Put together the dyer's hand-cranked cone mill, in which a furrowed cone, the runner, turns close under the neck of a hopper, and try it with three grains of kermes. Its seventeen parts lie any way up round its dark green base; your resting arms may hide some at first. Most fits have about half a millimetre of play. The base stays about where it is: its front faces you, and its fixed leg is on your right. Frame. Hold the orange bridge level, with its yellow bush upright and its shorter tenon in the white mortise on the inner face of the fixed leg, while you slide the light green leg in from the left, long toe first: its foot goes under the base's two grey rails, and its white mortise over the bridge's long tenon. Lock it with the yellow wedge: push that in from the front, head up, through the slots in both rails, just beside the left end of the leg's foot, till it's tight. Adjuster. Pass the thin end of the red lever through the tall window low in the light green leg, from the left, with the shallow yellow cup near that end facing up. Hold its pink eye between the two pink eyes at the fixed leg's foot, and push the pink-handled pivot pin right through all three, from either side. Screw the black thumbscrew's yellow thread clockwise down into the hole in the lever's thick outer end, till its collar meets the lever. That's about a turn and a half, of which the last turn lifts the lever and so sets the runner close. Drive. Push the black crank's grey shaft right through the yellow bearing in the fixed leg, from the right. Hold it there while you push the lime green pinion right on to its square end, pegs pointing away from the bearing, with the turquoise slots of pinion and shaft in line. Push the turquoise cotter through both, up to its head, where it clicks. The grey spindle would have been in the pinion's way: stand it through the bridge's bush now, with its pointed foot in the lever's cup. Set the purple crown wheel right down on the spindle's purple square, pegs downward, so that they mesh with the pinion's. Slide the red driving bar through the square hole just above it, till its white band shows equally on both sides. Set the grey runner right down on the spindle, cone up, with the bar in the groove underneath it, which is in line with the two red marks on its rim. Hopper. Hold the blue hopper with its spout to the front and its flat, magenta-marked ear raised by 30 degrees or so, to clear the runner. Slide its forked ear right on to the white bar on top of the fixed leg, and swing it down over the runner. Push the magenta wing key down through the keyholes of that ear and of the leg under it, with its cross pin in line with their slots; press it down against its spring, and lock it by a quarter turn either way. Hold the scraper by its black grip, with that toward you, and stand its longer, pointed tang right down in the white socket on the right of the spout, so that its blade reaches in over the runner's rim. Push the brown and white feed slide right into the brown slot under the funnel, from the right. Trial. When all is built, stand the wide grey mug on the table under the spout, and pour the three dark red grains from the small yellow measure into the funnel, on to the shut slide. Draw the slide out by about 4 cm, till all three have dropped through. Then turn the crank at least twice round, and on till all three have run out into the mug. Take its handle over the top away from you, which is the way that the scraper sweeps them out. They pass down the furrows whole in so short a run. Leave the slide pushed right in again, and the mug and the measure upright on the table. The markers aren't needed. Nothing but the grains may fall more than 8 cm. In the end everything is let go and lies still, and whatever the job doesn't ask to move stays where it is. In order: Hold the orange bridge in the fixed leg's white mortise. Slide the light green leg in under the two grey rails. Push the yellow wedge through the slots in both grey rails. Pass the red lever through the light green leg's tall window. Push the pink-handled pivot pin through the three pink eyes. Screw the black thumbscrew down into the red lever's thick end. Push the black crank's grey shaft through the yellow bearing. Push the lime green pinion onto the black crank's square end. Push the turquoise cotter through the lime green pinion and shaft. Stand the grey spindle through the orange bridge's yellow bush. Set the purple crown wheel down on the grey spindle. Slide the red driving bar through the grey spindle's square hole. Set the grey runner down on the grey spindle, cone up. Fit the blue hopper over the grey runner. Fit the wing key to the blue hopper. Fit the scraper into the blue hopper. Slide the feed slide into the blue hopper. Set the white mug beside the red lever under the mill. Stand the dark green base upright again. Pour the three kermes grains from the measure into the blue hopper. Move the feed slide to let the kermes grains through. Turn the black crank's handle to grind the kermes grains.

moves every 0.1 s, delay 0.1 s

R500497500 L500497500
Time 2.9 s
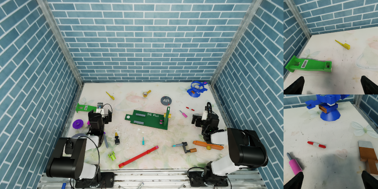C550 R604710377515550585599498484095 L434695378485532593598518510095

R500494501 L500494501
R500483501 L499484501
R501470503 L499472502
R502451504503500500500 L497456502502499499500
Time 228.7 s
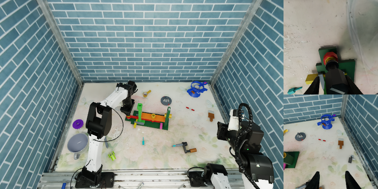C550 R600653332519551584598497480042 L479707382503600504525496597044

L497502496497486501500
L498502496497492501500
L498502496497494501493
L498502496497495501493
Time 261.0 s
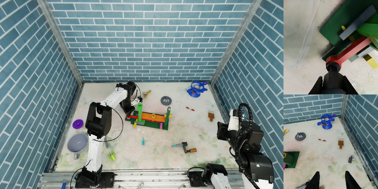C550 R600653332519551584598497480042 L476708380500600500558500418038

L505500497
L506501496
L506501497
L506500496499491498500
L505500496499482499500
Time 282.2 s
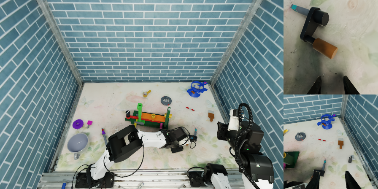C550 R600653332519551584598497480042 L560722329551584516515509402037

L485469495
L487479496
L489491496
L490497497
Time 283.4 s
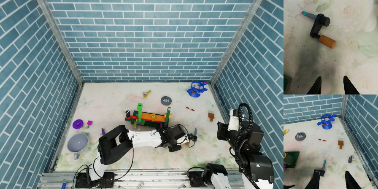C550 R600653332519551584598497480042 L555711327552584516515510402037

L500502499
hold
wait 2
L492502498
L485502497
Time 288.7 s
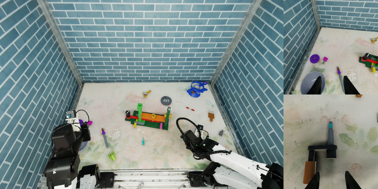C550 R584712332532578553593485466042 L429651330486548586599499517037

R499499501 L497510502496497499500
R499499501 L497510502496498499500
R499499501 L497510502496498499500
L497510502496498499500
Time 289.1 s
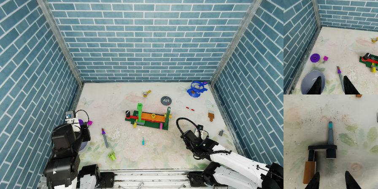C550 R584712332532578553593485466042 L429651330485549586598498518037

L498510503496499499500
R499499501 L499509503496499499500
L499507502497500499500
R499499501 L500503501
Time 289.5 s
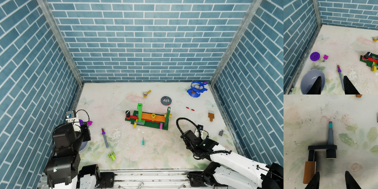C550 R584712332532578553593485466042 L429653330485552584598498519037

R499499501
R499499501
R499499501
R498499501
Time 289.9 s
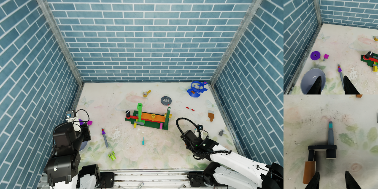C550 R584712332532578553593485466042 L428654331484553584598498520037

R498499501
hold
hold
hold
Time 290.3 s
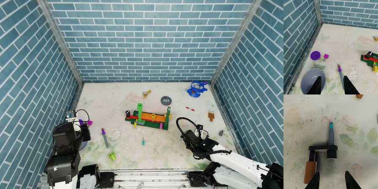C550 R584712332532578553593485466042 L428654331484553584598498520037

hold
R501502502
R502504504500501500500
R504511508499501499500
R507517512498501498500
R508522514498500498500
R508526513
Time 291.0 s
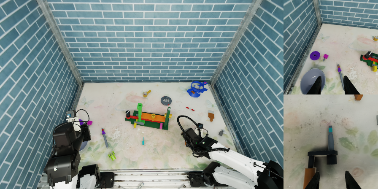C550 R585713335534578553592484464042 L428654331485553584598498520037

R505524510
R503520509
R500514506
R500511503
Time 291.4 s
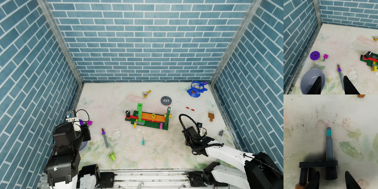C550 R588719338536578551591482464042 L428654331485553584598498520037

R500509499
R502509497
R502510495
R503510494497500499500
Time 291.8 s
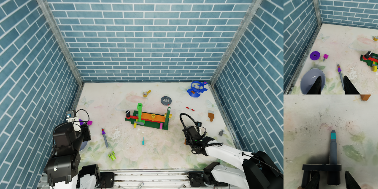C550 R587719340534577554592484465042 L428654331485553584598498520037

R502508494497500499500
R501504497
R500502499
hold
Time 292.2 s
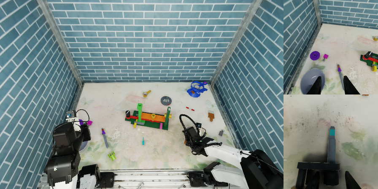C550 R588721339535578552592482465042 L428654331485553584598498520037

R500501499500500500467
R500500499500500500467
R500500499500500500482
R500500499500500500488
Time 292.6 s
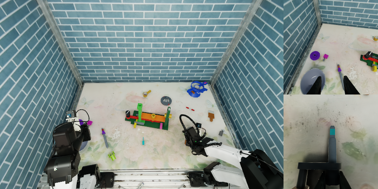C550 R588721339534578552592482465022 L428654331485553584598498520037

R500500499500500500488
R500500499500500500488
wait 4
R500493501
R499487503501500501490
R498476504
R496466507
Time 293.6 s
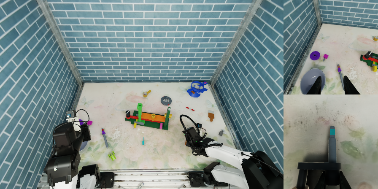C550 R588721338534579551592482466022 L428654331485553584598498520037

R494456515502494501490
R493452519501489501490
R493451526501478498490
R491450534501468496490
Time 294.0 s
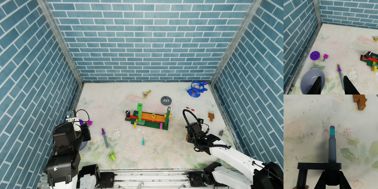C550 R587711341531578554593485468022 L428654331485553584598498520037

R490447541505459491490
R489443546509453488490
R489439549515450486490
R489435553520448485490
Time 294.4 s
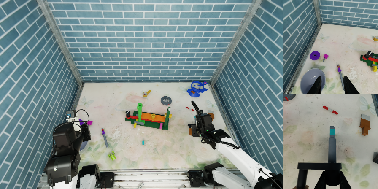C550 R588698351516577562598479500022 L428654331485552584598498520037

R490434555525447486490
R491435557528446488490
R492446552530447488490
R492452545533447487490
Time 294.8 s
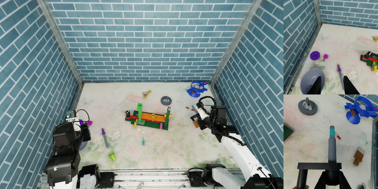C550 R590687364495568573588468536022 L428654331485552584598498520037

R485468532537448483490
R480478523540450480490
R471495509542453476490
R467508497542457474490
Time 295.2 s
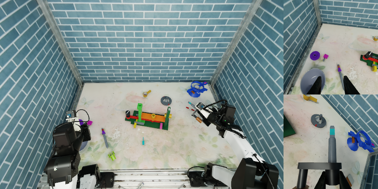C550 R589685371470553579562447558022 L428654331485552584598498520037

R465509488543461473490
R466502485544464474490
R470491489541471477490
R472485492537476481490
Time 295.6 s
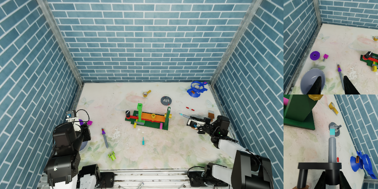C550 R581697364453542578531426559022 L428654331485552584598498520038

R479479499529483487490
R483478503522488492490
R489478505516492495490
R492482504512494497490
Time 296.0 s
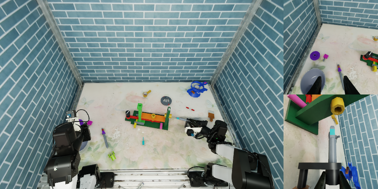C550 R575697361446531578510410543022 L428654331485552584598498520038

R494486503509495498490
R494488503508495499490
R494488503507495499490
R494489502506495500490
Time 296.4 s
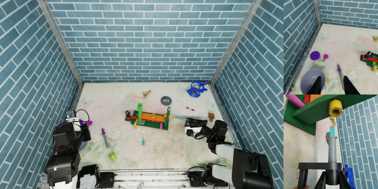C550 R574696362446529579508408539022 L428654331485552584598498520038

R495490502505496500490
R496492502504497500490
R498495502
R499497502
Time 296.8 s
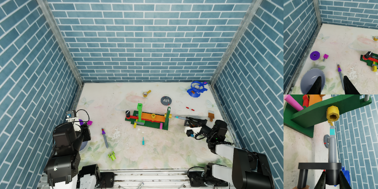C550 R573694362443526578506407536022 L428654331485552584598498519038

R501498502
R501498502
R501498502
R501499502
R501499502
R501499501
hold
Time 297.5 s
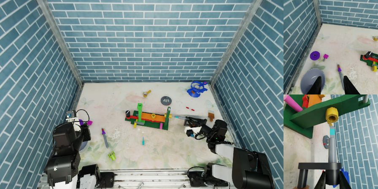C550 R573693362442525578506406535022 L428654331485552584598498519038

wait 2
R499500501
R497500501
R494500502499500500490
R493500503499500500490
R494500504
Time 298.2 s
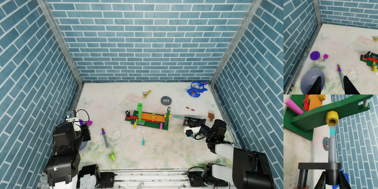C550 R571693362441525577505406535022 L428654331485552584598498519038

R497501503
R498502503499502500490
R498501504
R499501503
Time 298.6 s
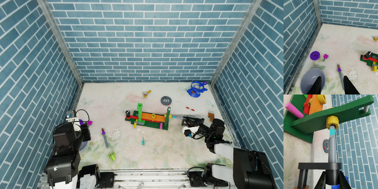C550 R568693362439525575504406535022 L428654331485552584598498519038

R501500503
R503500503
R502500503
R502500503
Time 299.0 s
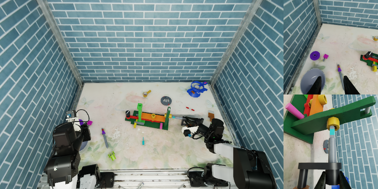C550 R568693362439526575504406535022 L428654331485552584598498519038

R502500502
R502500501
hold
hold
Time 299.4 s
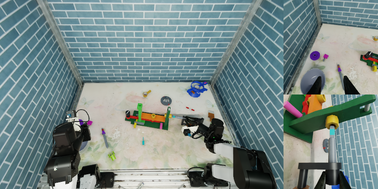C550 R568693363441526576505406535022 L428654331485552584598498519038

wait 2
R498500500
R496500500
R494500500
R492500500
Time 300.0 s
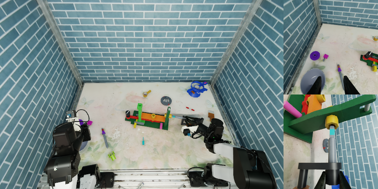C550 R568693363441526576505406535022 L428654331485552584598498519038

R492500501
R491501501
R492500501
R492500501
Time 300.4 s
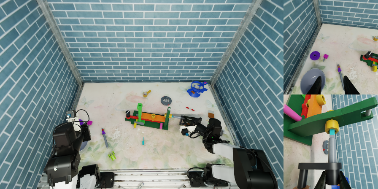C550 R565693363441526576505406535022 L428654331485552584598498519038

R492500501
R492501501
R492500502
R492500502
